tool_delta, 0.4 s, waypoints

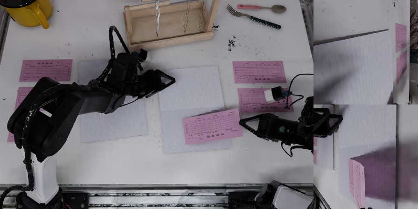R 250 769 229, -75 55 37, 61 79 5, 0. L 27 816 378, 83 48 28, 51 -86 -6, 49. Camera 852, -1 94 35, 100 1 0

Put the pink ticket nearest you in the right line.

R501495498502500503500 L485474502508496493501
